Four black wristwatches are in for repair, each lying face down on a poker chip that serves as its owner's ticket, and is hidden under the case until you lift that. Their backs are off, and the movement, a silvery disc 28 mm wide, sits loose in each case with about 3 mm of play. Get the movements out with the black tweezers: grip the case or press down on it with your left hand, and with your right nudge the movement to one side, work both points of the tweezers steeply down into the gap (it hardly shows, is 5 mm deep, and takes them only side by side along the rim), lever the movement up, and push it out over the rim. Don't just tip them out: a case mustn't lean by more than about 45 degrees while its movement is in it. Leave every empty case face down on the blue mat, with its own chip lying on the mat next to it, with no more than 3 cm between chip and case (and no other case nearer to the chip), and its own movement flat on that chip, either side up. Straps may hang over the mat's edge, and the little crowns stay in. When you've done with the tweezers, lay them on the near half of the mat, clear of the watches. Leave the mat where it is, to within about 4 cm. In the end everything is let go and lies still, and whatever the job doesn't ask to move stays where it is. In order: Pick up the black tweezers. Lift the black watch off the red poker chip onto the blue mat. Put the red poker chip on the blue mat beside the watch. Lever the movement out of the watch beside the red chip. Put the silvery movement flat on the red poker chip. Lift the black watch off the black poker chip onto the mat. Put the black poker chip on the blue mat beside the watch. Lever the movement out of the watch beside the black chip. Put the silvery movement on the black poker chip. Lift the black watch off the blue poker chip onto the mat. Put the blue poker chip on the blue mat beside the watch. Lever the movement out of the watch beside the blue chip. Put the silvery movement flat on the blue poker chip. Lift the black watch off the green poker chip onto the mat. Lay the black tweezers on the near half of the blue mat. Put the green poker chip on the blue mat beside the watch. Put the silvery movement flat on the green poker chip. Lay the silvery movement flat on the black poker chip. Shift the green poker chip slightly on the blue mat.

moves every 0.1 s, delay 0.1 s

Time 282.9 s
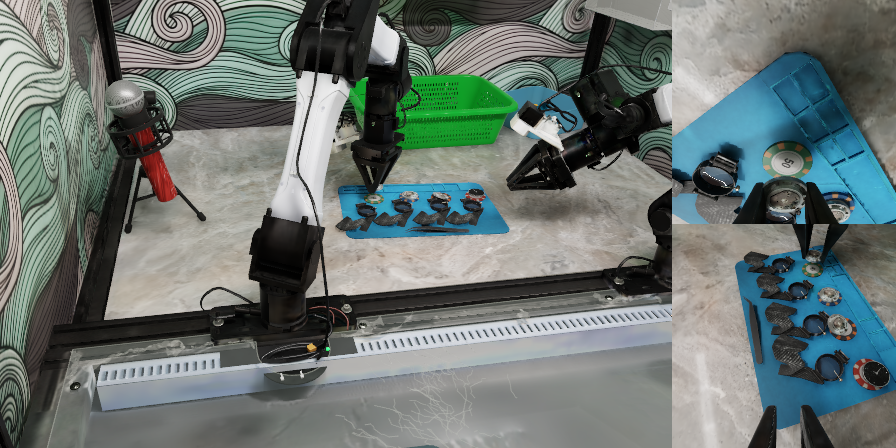C530 R578614484420559512516501599017 L522629507499600498549502587027

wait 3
L499507500
L499513499
L499517499
L500520499
L501516502
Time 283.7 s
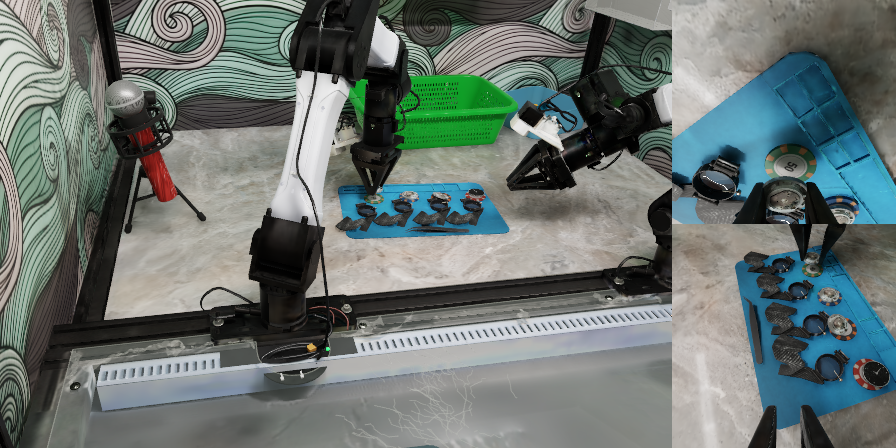C530 R578614484420559512516501599017 L522631506499600498549502587027

L501513502
L500511502
L500511500
L499511499499500500514
L499511499499500500511
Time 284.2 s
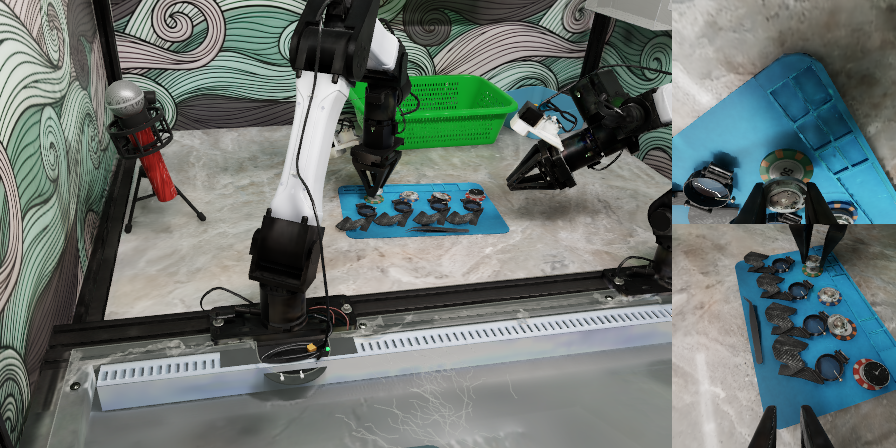C530 R578614484420559512516501599017 L522632507500600499549501587031

L499510499499500500506
L500507500
L500506500
L500505499
L500499498
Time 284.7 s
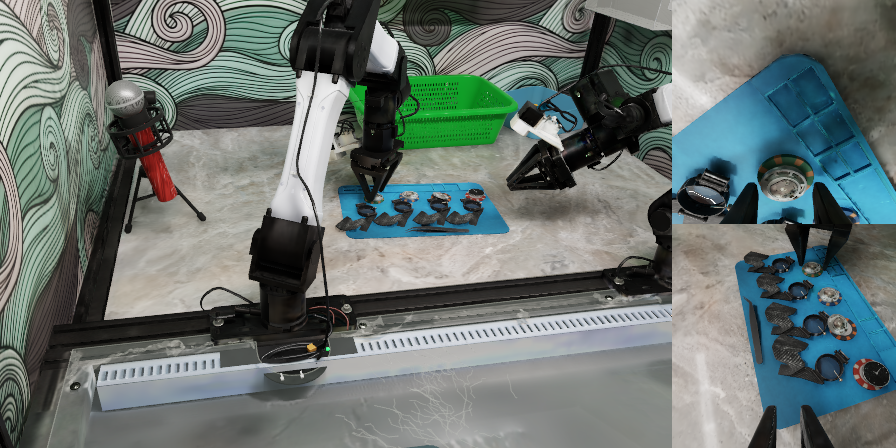C530 R578614484420559512516501599017 L522633507500600500549500587038

L500492498
L500486499
L500480499
L502477501500505500500
L504476501500511500500
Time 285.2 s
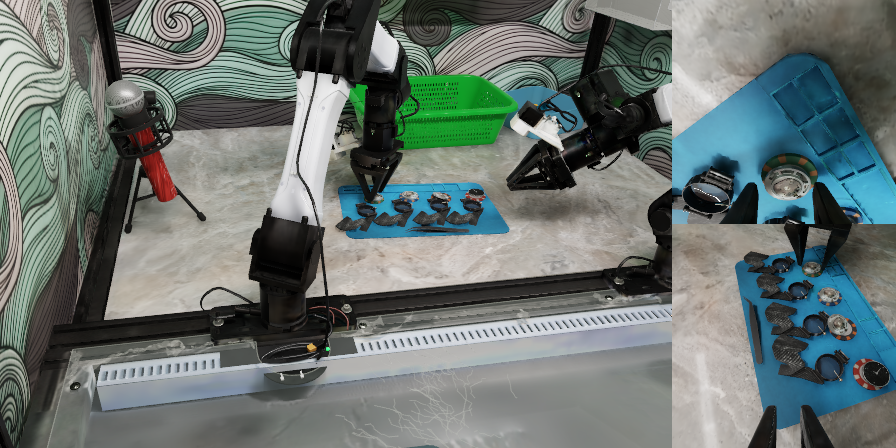C530 R578614484420559512516501599017 L522632507499600498550502587038

L509475500500520500500
L514475499500528500500
L521479498500535500500
L527484497499540500500
L530492496499542500500
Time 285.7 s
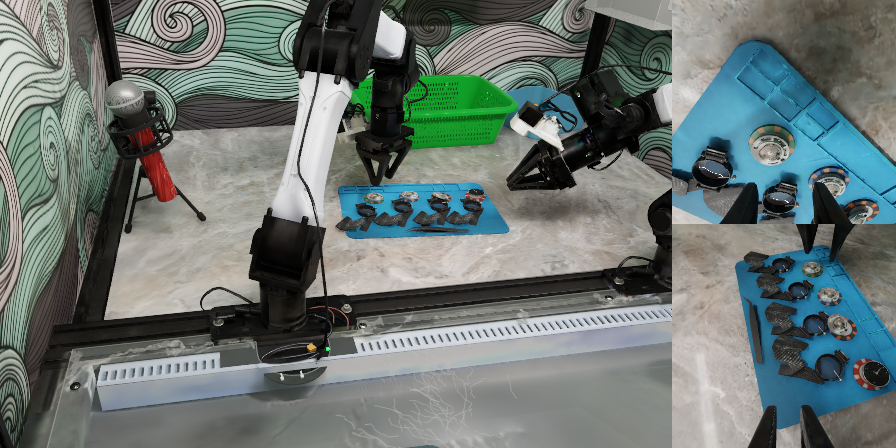C530 R578614484420559512516501599017 L528625508500600500573500568038

L530497496498542501500
L531498496498543501500
L532497499499543500500
L532496499500543500500
L532497499500543500500
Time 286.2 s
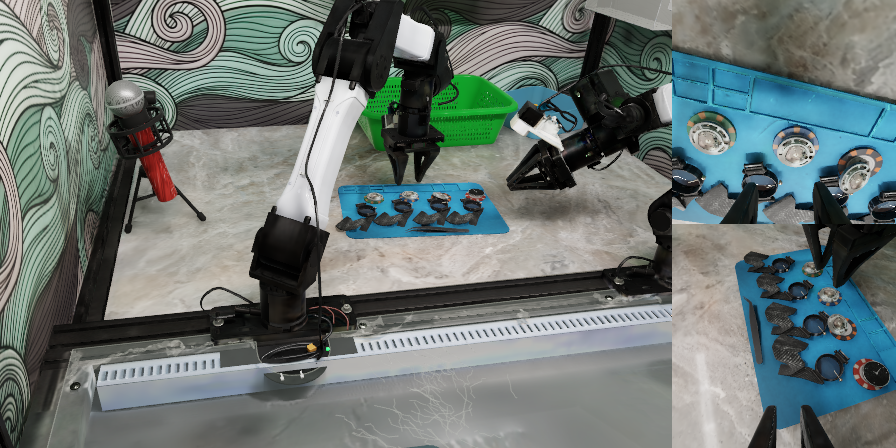C530 R578614484420559512516501599017 L540626507499600499597501523038

L532497498499543500500
L532498499499542500500
L527497498499537500500
L522497498499533500500
L513495497499522500500
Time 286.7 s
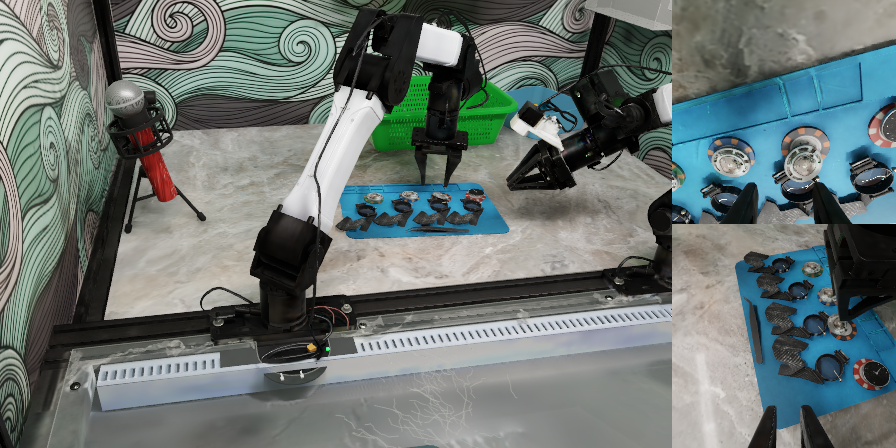C530 R578614484420559512516501599017 L551627508499600499597501476038

L507494498500514500500
L503494498500507500500
L503494499500505499500
L503494499500503499500
L503494499
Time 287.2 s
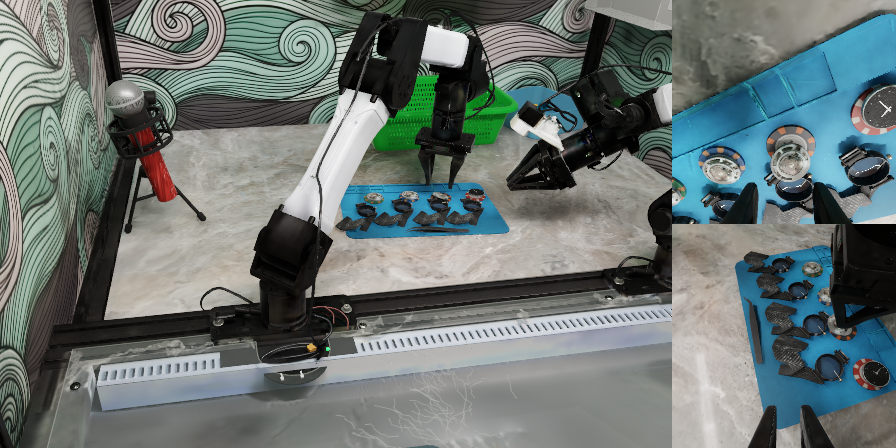C530 R578614484420559512516501599017 L552627507498600498594501466038

L504494500
L504495500
L503497500
hold
hold
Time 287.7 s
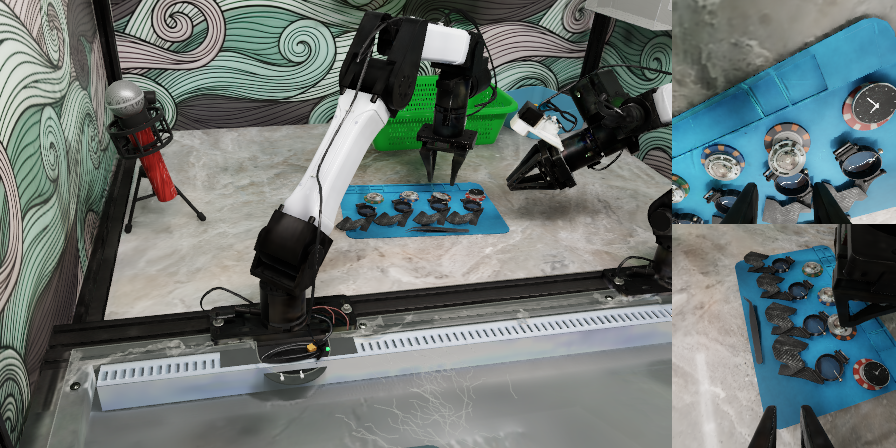C530 R578614484420559512516501599017 L553626507499600499594501465038

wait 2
L501508500500502500500
L501515500500505500500
L501521500500505500500
L501526499500504501500
L501523500
L502521501
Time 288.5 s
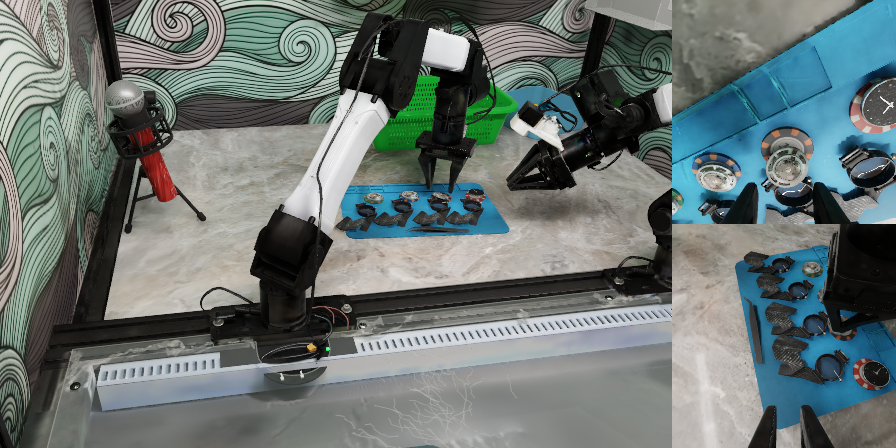C530 R578614484420559512516501599017 L553631506498600498592501461038

L502515502
L501511502
L500508501
L500507500
L499507500
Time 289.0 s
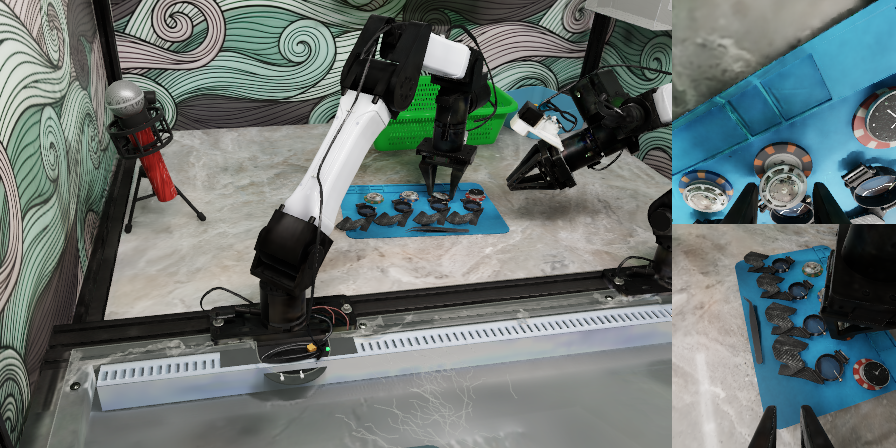C530 R578614484420559512516501599017 L553633507499600499592501460038

L499507499
L499506499
L499504500
hold
hold
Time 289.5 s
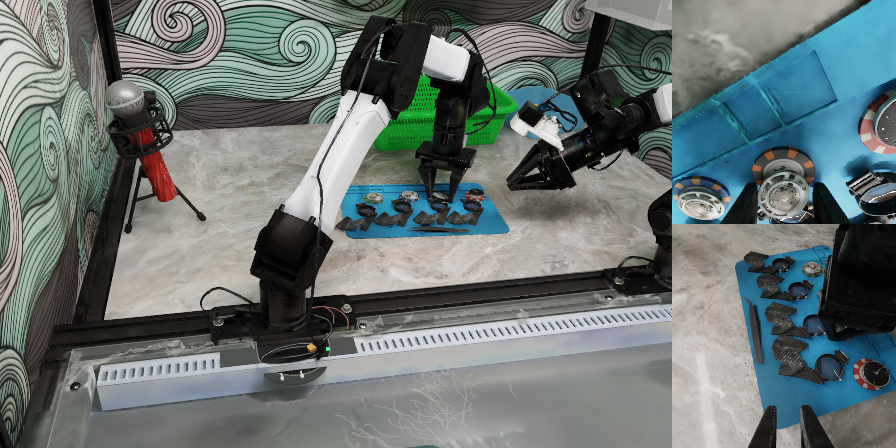C530 R578614484420559512516501599017 L553634507498600498592501460038

hold
hold
L500500500500500500495
L500500500500500500495
L500500500500500500492
L500500500500500500492
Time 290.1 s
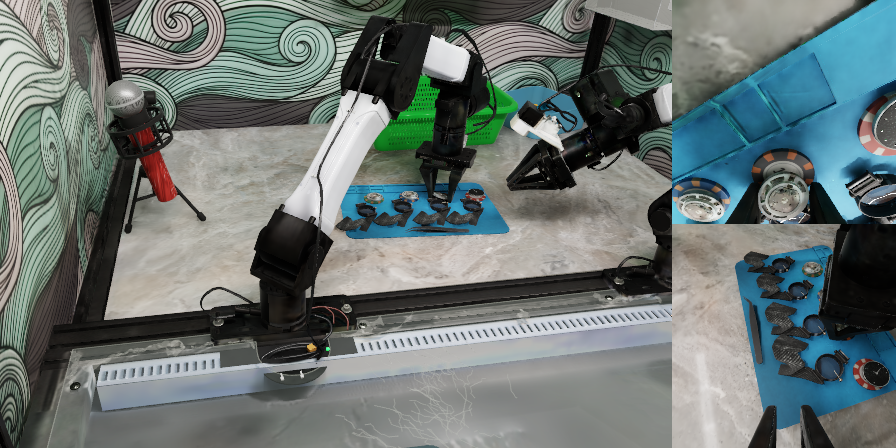C530 R578614484420559512516501599017 L553634507499600498592501460031

L500500500500500500492
L500500500500500500492
L500500500500500500495
L500500500500500500495
L500500500500500500506
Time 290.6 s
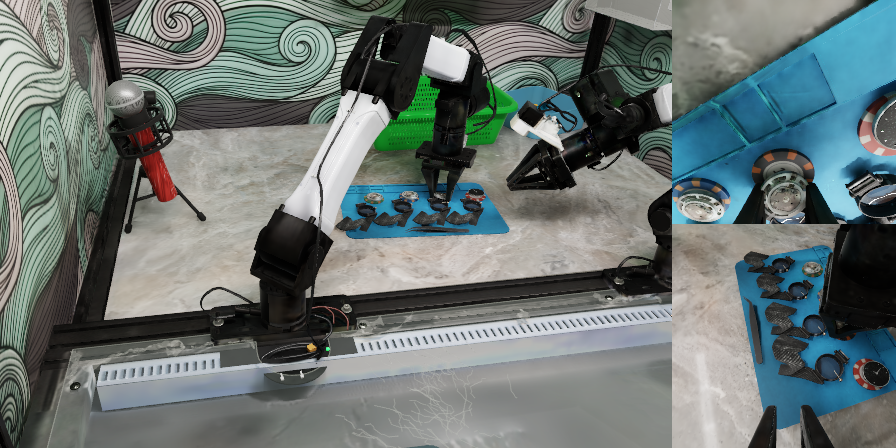C530 R578614484420559512516501599017 L553634507499600498592501460027

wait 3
L500497501
L500493502502500499500
L502493505507500497500
L503493508512500494500
L503494508514500494500
L505495511515500493500
L505497511512500495500
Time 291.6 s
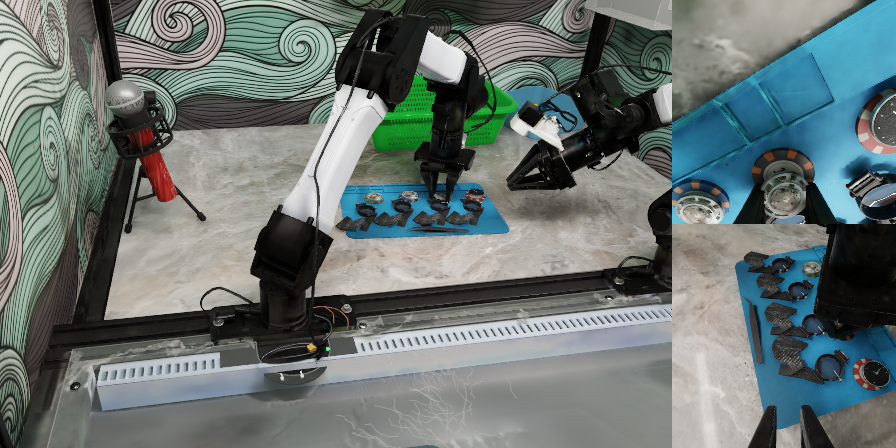C530 R578614484420559512516501599017 L553635507503600507592500460027

L504499510508500497500
L504498509506499498500
L503498508505499498500
L502498507504499498500
L502498506504499498500
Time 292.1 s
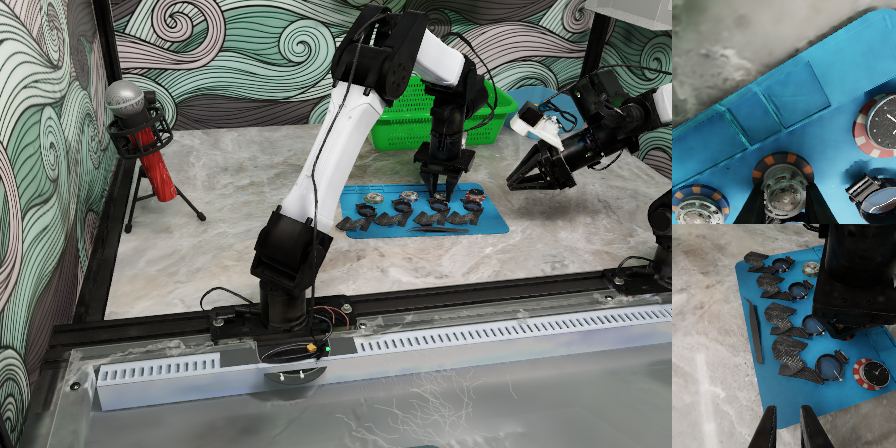C530 R578614484420559512516501599017 L553635508504599511591501460027

L502498506504499498514
L502498507504499498511
L502498506504499499507
L500498506503499499500
L501498505503499499500
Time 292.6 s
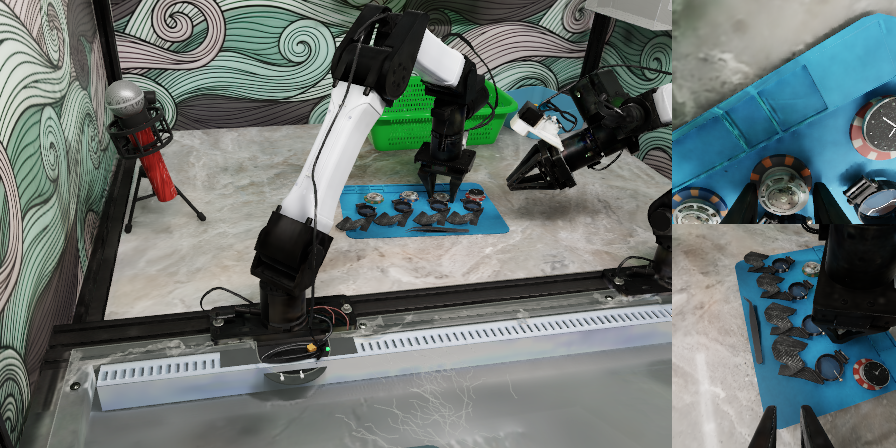C530 R578614484420559512516501599017 L554635508505599512591501459038

L501498505503499499500
L501491505503499499500
L501484505503499499500
L501476505502498499500
L501469505502497499500
L500456505503492498500
L498448502502487499500
L487439489502479499500
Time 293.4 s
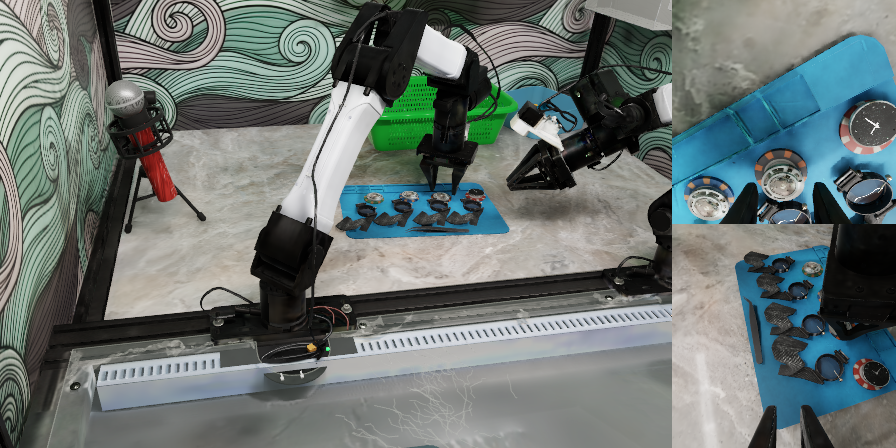C530 R578614484420559512516501599017 L554629509504599513593501463038

L477430477502473499500
L466429464502469499500
L460433455501468500500
L462447458500471501500
L466459463500475501500
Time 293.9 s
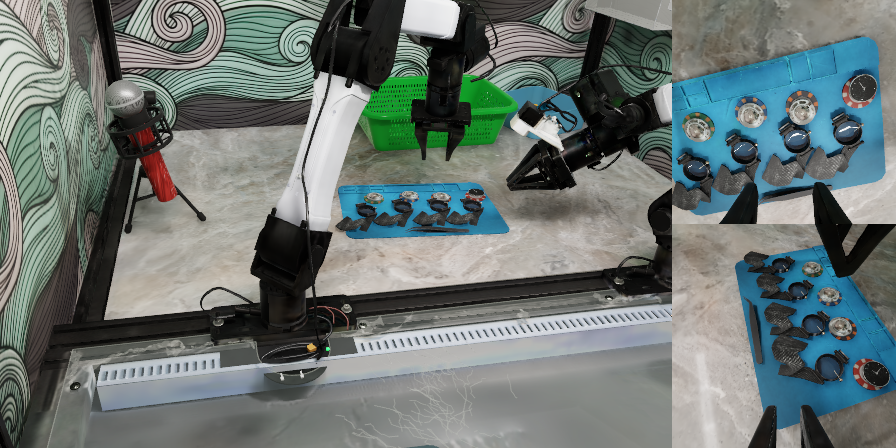C530 R578614484420559512516501599017 L545607499501599516600500494038

L477475476500482501500
L485484484500489501500
L491488492500494501500
L494489494501496500500
L495489495501497500500
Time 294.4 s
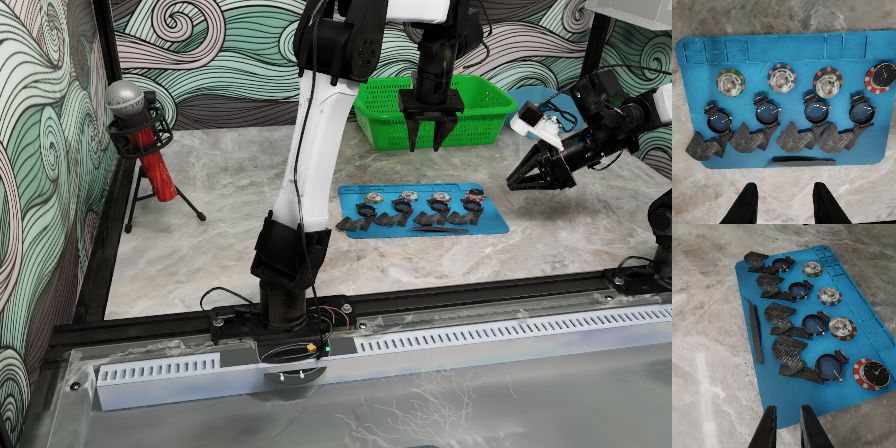C530 R578614484420559512516501599017 L541603494498599515600501508038

L495489495
L496489496
L497491497
L499494499
hold
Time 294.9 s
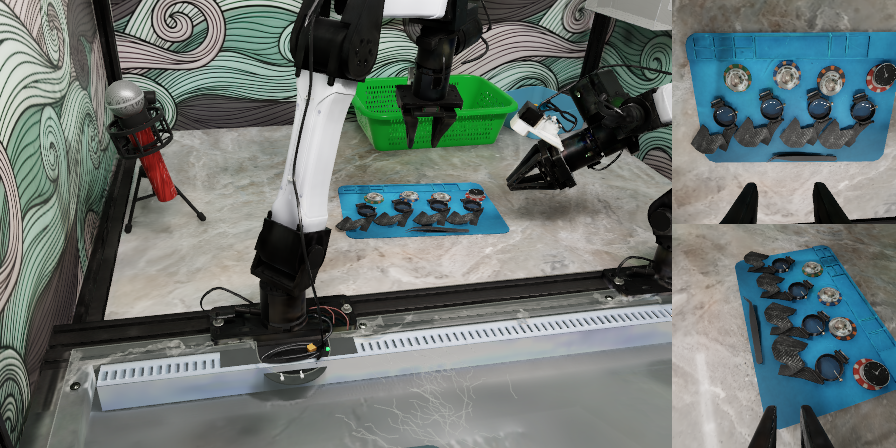C530 R578614484420559512516501599017 L539600493498599516600501510038

hold
hold
L501500502
L501500502
L501500502
L501500502
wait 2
L494508506498500500516
L488515511496500500516
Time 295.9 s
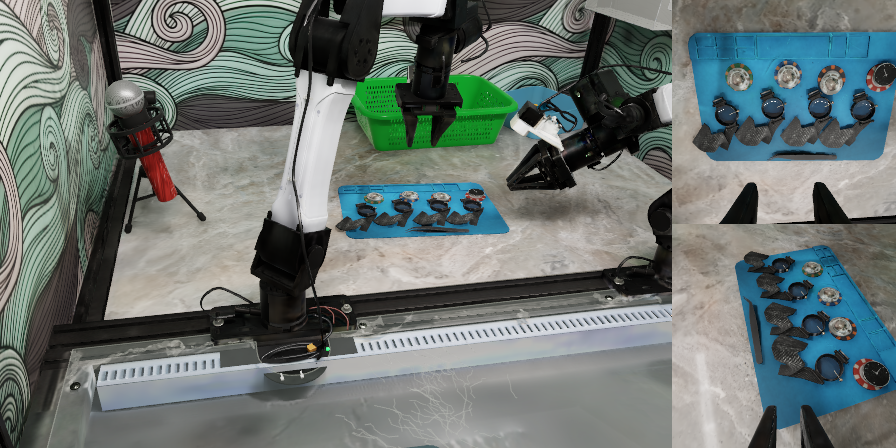C530 R578614484420559512516501599017 L539600493498599516600501510045

L476530520493501500508
L466545529489501499500
L460560532486502499500
L460567532484503498500
L475565521488504497500
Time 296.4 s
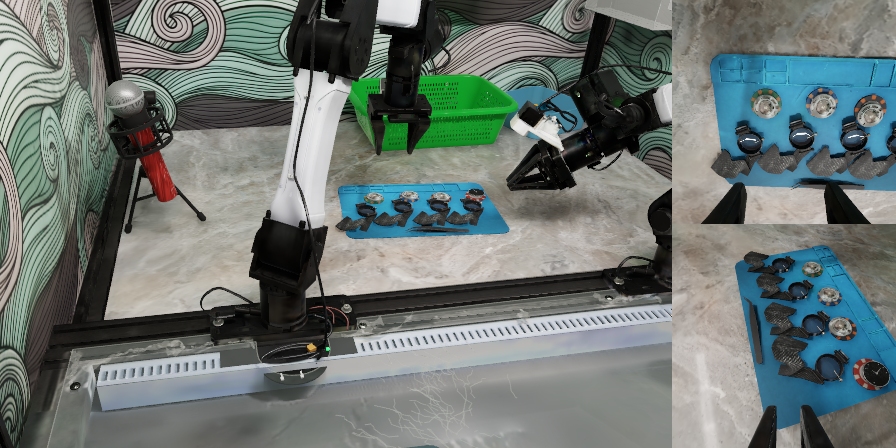C530 R578614484420559512516501599017 L525613504496600505599503514054

L489560511493505497500
L501539502497505496500
L506523500498504496500
L506513501499503497500
L504512499498502498500
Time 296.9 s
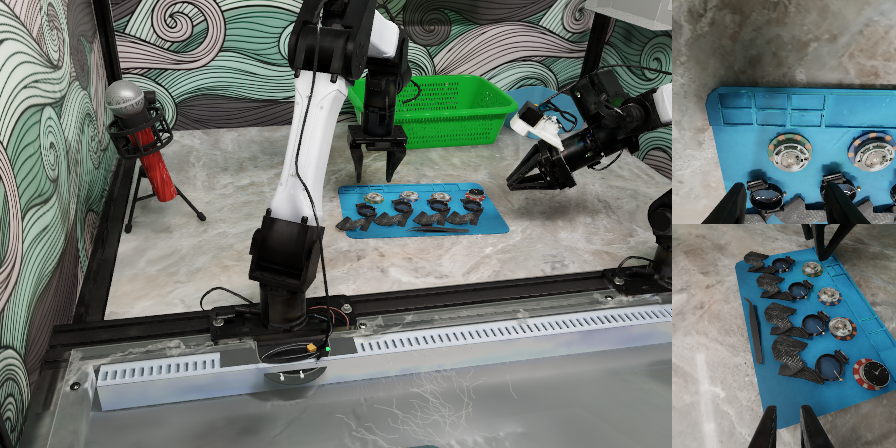C530 R578614484420559512516501599017 L521625508498600501599502511054

L503512497497501498500
L502512496497501499500
L502511495497501499500
L500508495
L500504497
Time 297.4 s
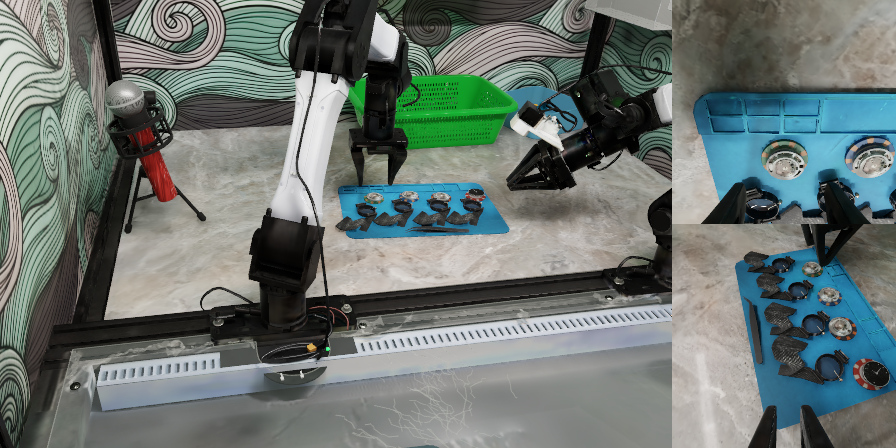C530 R578614484420559512516501599017 L521628507499600499600501510054

hold
hold
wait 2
L499508499
L498517499
L498522499
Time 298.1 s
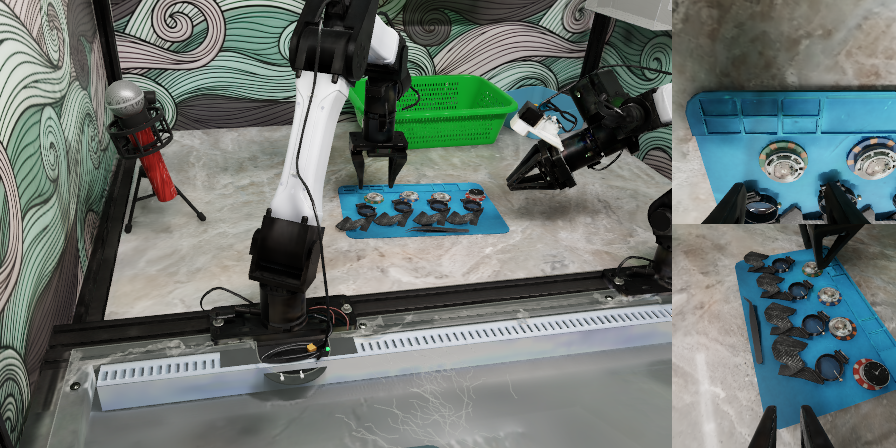C530 R578614484420559512516501599017 L522630507499600498600501509054

L499522501
L501514504
L501505505
L500501504
L500501504
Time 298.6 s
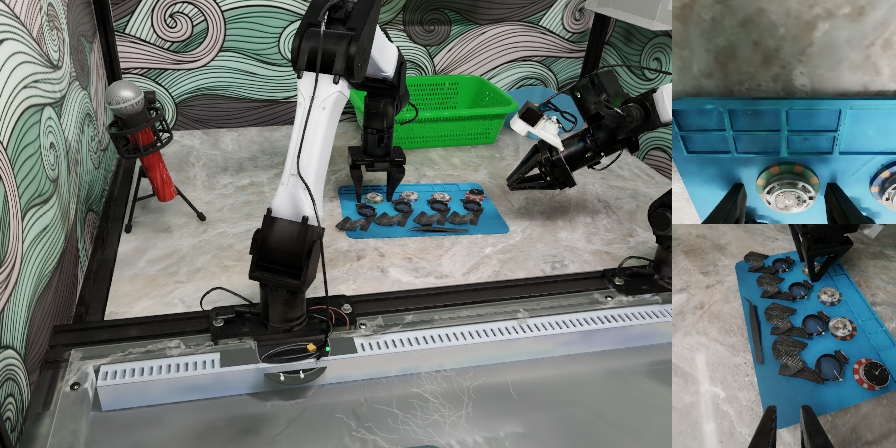C530 R578614484420559512516501599017 L521635505499600497600501509054

L500501503
L500501504
L500501503502500500495
L501501503502500500495
L500501503502499500492
L498501503501499501492
L498501503501499501492
L499501501501499501492
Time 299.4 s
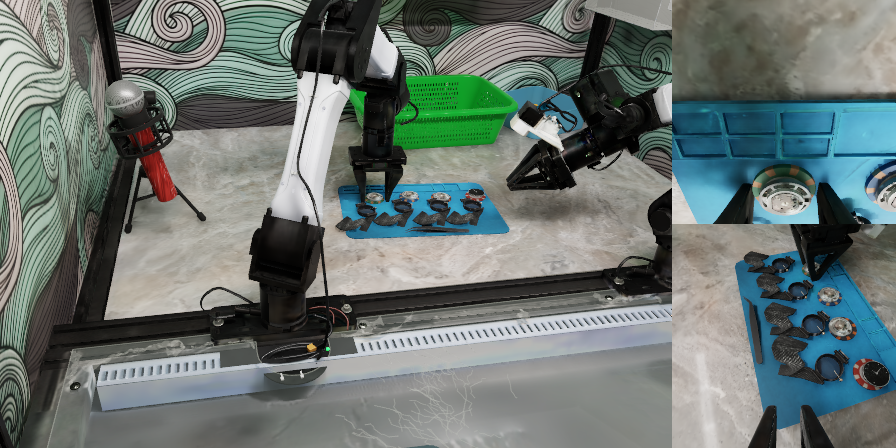C530 R578614484420559512516501599017 L522636506500600498600500509041

L499501501500500501492
L498501500500500501492
L498501500500499501495
L498501500500499501495
L499501500500500501506
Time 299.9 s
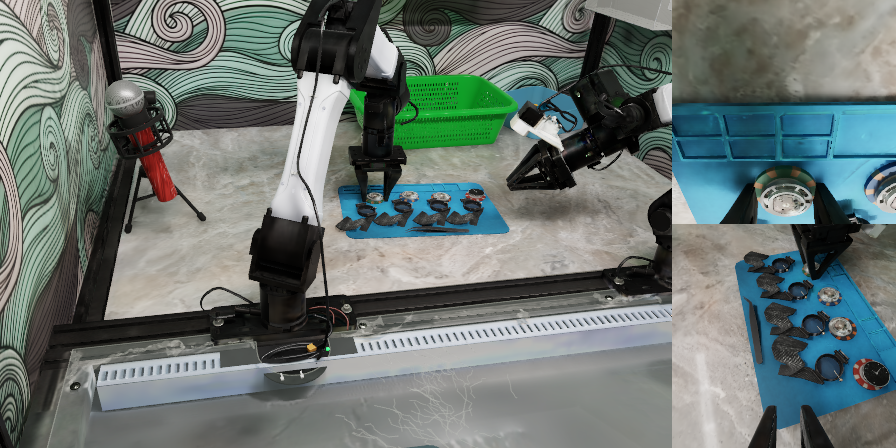C530 R578614484420559512516501599017 L522636506500600498600500509038

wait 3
L498501500
hold
hold
L499497500
L499492501
L495491500
L492490499
L490492498
L488493498
L488496497
L488499497
L488499497
L488499497
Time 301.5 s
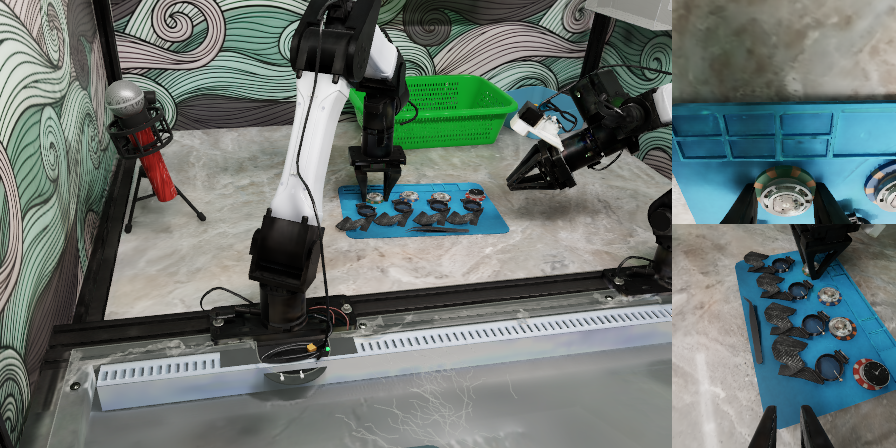C530 R578614484420559512516501599017 L522635506501600500600499509038

L488499497
L488499497
L488499497498499502514
L488499497498499502510
L487499497498499502506
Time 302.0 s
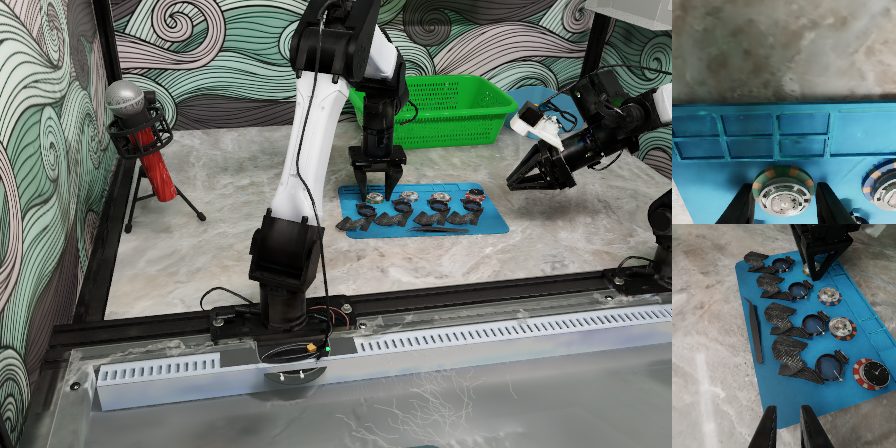C530 R578614484420559512516501599017 L522635507502600500600498508049

L486499497498499503500
L486499496498499503500
L486499496498499503500
L486492496498499503500
L486485496498499503500
L486476496499499503500
L486469497499499503500
L494453497502500502500
L501439497505501500500
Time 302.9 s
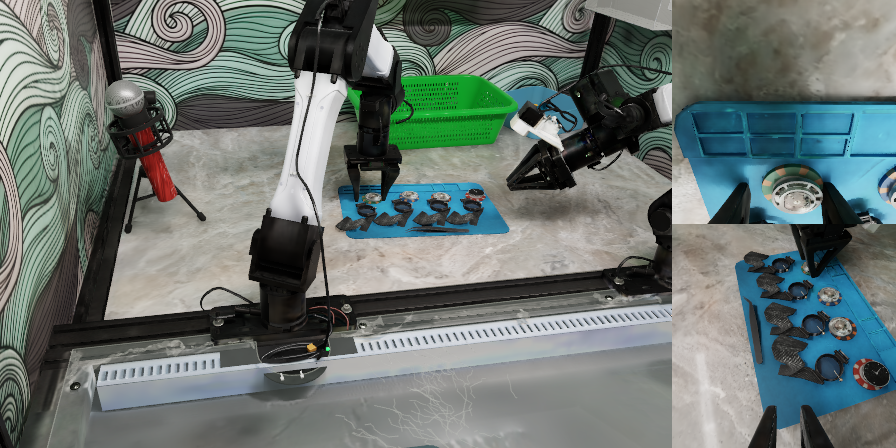C530 R578614484420559512516501599017 L519634506498600498599502510048

L517428487508501500500
L531423477510501499500
L545427467510501499500
L549433462509499499500
L539444466507497500500
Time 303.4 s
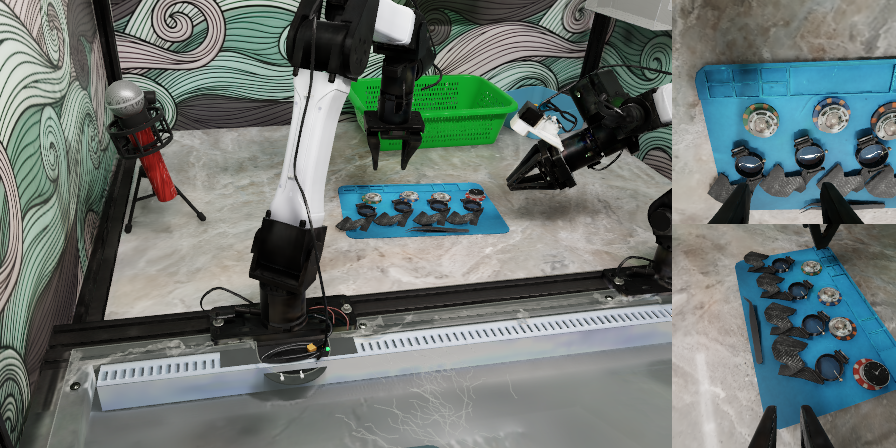C530 R578614484420559512516501599017 L532613500498599511600501505048

L530451471506495500500
L513463480504495500500
L501471487503495499500
L494477492502496499500
L494478494502497499500
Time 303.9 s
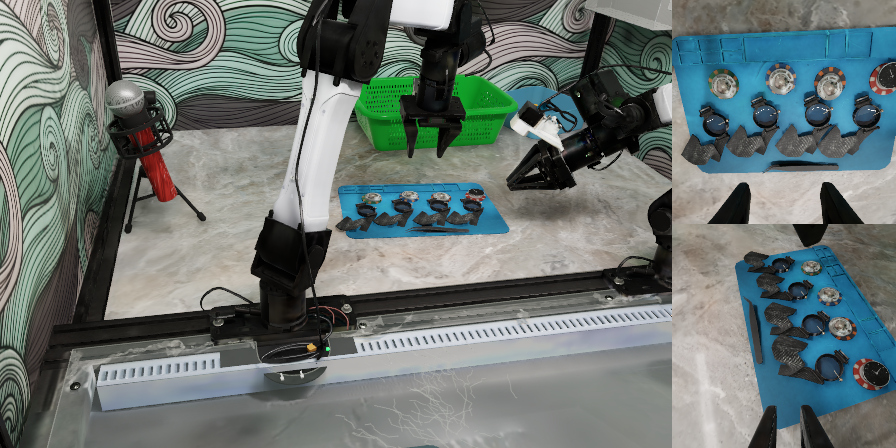C530 R578614484420559512516501599017 L541606494496599515600503508048

L495478494
L496478494
L497480496502499498500
L499486498
L500495498
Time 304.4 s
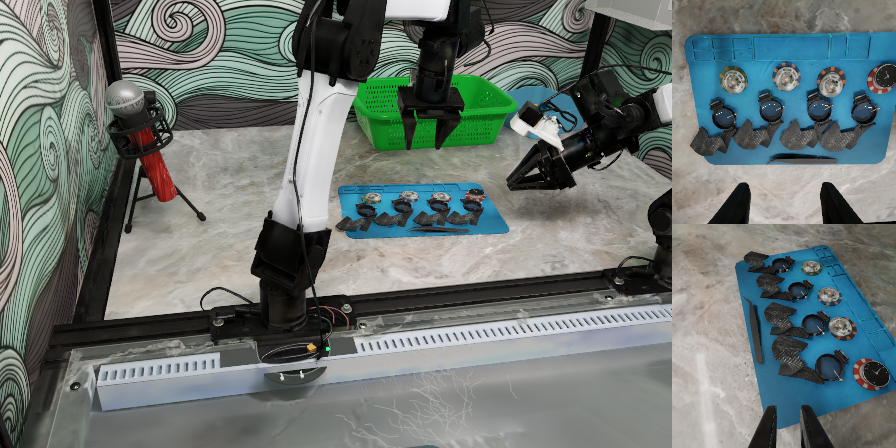C530 R578614484420559512516501599017 L540600493497598517600501509048

L500502499
L501503500
L501503501
L501503501
L501503501
L501503501
L501503501
L501503500
L501503500
L500503500
L500503500
L500503500
hold
